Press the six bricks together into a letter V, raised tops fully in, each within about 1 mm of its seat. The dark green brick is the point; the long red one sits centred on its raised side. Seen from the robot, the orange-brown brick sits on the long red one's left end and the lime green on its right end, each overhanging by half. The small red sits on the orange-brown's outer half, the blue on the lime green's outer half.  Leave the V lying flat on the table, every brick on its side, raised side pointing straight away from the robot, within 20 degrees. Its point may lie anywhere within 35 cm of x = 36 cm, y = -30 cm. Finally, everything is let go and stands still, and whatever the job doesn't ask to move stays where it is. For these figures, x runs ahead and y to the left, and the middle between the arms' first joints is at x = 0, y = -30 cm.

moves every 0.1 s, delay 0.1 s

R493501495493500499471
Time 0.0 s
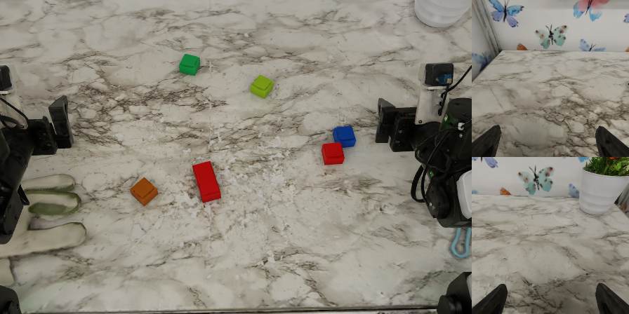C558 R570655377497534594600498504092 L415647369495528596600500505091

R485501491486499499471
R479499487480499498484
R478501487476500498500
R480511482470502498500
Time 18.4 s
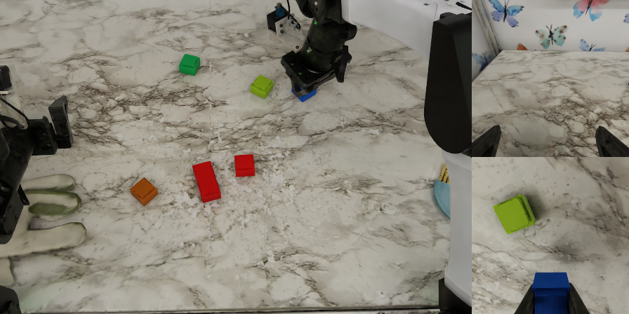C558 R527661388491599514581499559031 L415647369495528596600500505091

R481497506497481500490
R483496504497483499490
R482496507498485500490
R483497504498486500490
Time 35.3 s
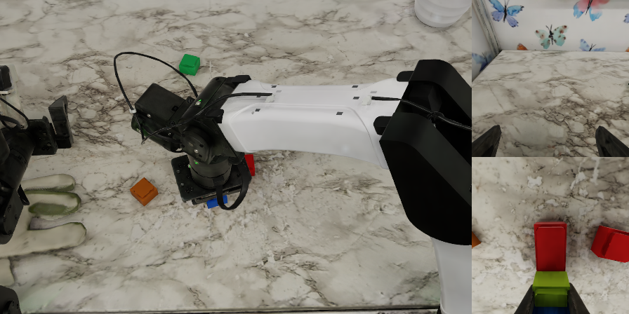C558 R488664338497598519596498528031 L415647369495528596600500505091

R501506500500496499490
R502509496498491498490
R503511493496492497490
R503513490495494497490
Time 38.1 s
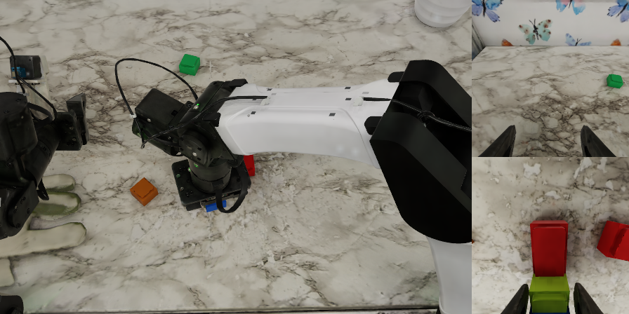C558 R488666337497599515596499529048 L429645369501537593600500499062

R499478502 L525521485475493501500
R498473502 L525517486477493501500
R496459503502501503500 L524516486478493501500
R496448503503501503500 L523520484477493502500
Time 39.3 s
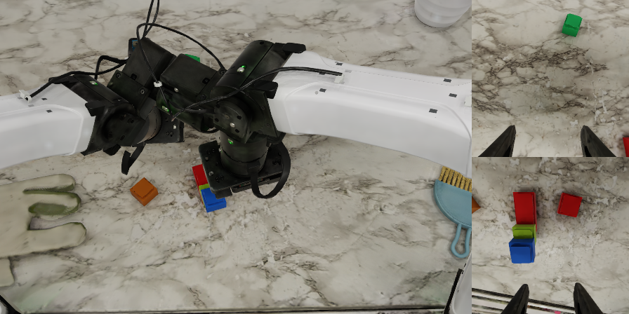C558 R501647332500599514595496530048 L465651363499581559600498503062

R528489506503500505500 L518511482482497502500
R529490506503499505500 L520511481481497503500
R538492506503499504500 L528511482479498502500
R527490505503499504500 L520510482483498502500
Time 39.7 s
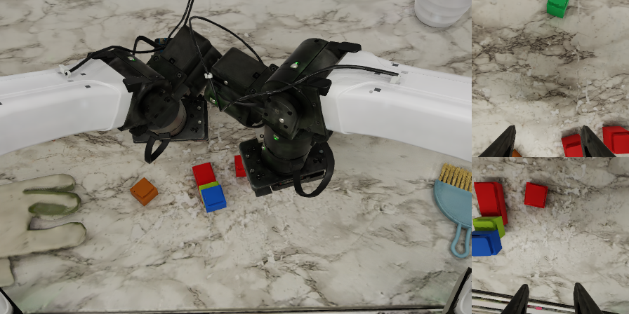C558 R514646333500599513596496528048 L474653362500588547600498504062

R526490505503498505500 L517511480482498503500
R528492506502497504500 L518511479480498504500
R539494506502498504500 L527512480478498503500
R528493505502498504500 L519511481482498503500
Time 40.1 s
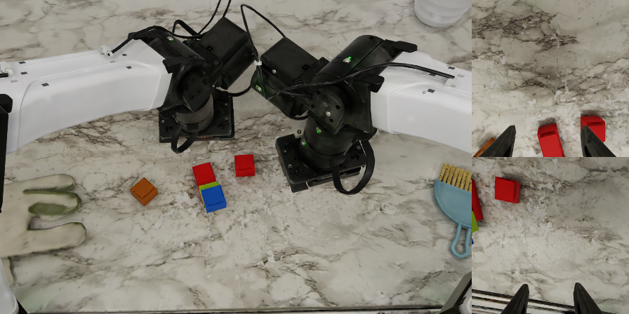C558 R525646334500599514596497527048 L484654360501594534600497505062

R527492503503497504500 L516512478481498504500
R529493504502496503500 L516513477480498504500
R538495504502497503500 L524514479478499504500
R529494504502497503500 L516513480482499504500
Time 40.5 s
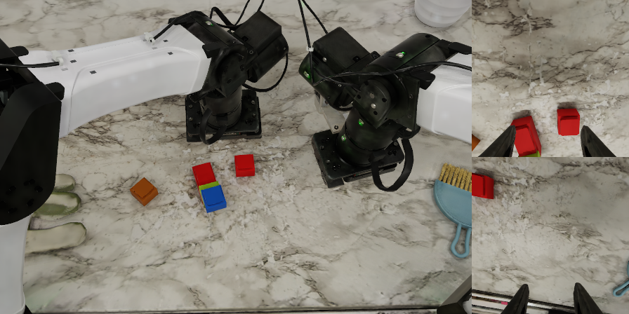C558 R535645335498599514596498528048 L492656359502597523600496505062

R526494502502496503500 L507514479483499505500
R524495502502496502500 L500513479485498505500
R526496501502497502500 L501513483486498505500
R524495501502497502500 L501513485488499505500
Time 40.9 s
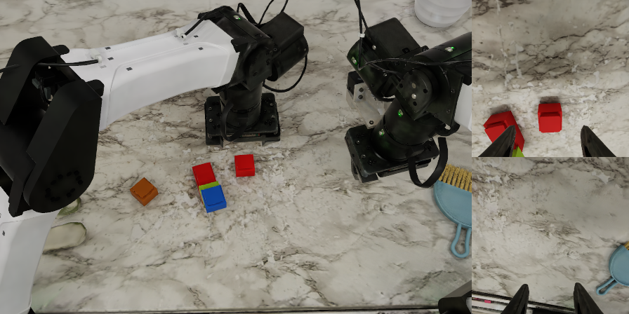C558 R547645337498599514596498527048 L500659357503599510600496506062

R518495501502496502500 L499512485489499505500
R513495500502496502500 L496509485491499505500
R510496500501496502500 L494506487492499505500
R508496500502497503500 L494505488494499505500
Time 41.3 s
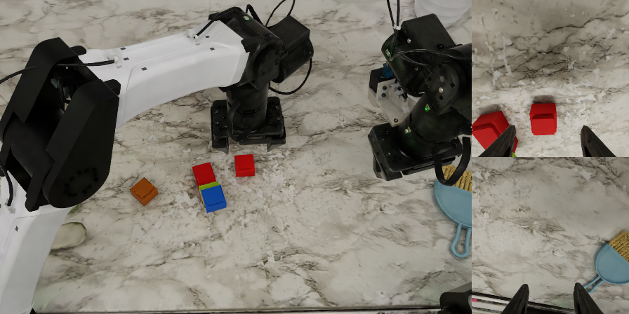C558 R554645337498599514596498528048 L501661356503600505600497506062

R508496500502498503500 L494505489494499505500
R507496500502498503500 L493506489495499505500
R506495501502499502500 L493506490495500505500
R505495501502499502500 L494505491495500504500
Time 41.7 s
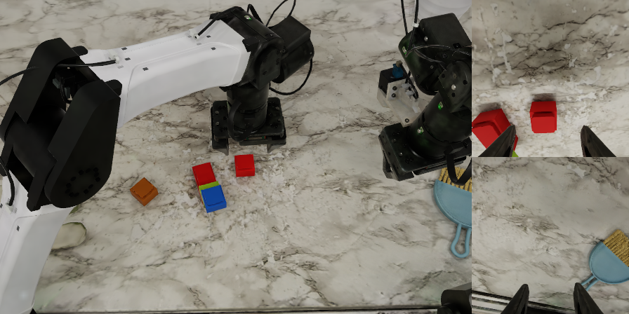C558 R557645337498599514596498529048 L501661355502600503600498506062

R503495500502499502500 L495503493496500503500
R501495500502499502500 L497501497
R499495500502499503500 L499499499
R498495500502500503500
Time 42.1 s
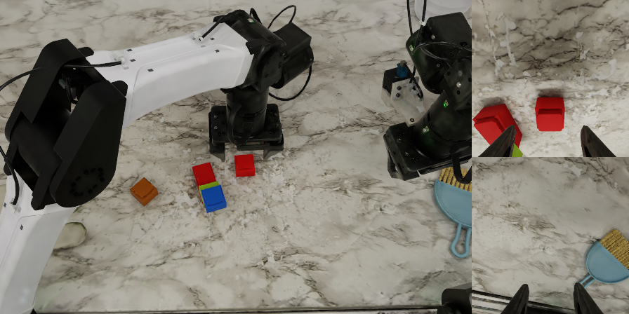C558 R559645337498599513596498529048 L500662353499600499600501506062

R498495500503500503500
R498495500503500502500
R499496500502500502500
R499498501
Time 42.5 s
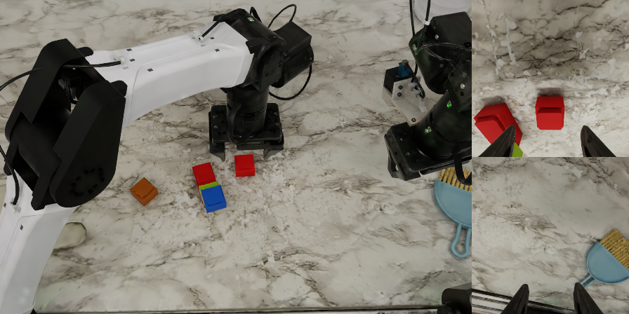C558 R559644337497599515595499530048 L500662353499600499600501506062

hold
hold
hold
hold
